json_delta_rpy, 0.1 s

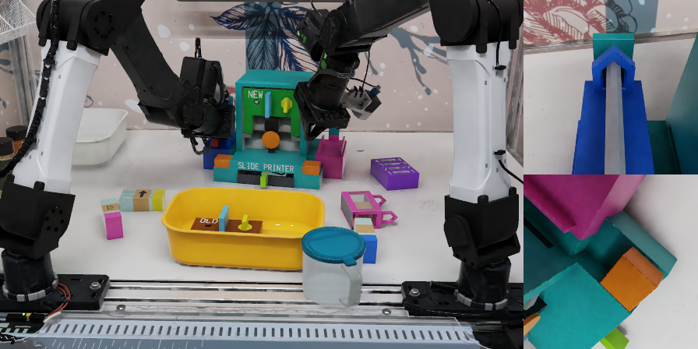R 371 -91 115, 42 21 -88, -81 -35 -47, 0. L 501 93 94, 91 -16 -37, -18 -98 0, 34. Camera -704 -27 467, 93 2 -37, 3 -100 0

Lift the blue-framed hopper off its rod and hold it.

{"left": {"position": {"x": 0.0, "y": -0.3, "z": 2.6}, "grip": 0.21}}
